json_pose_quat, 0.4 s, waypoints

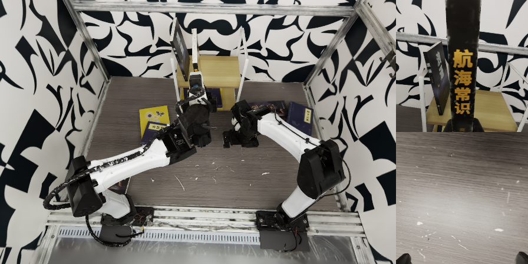R 284 -124 100, 5 15 -99, 14 -98 -14, 89. L 334 42 412, 100 6 5, 5 -99 12, 13. Camera -125 38 904, 50 0 -86, 3 -100 2
{"right": {"position": [0.284, -0.124, 0.100], "rotation": [0.072, -0.995, -0.066, -0.029], "gripper": 0.089}, "left": {"position": [0.334, 0.042, 0.412], "rotation": [0.021, 0.686, 0.061, 0.725], "gripper": 0.013}}

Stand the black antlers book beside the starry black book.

{"right": {"position": [0.285, -0.125, 0.095], "rotation": [0.072, -0.994, -0.078, -0.032], "gripper": 0.090}, "left": {"position": [0.455, 0.042, 0.381], "rotation": [0.000, 0.704, 0.013, 0.710], "gripper": 0.000}}
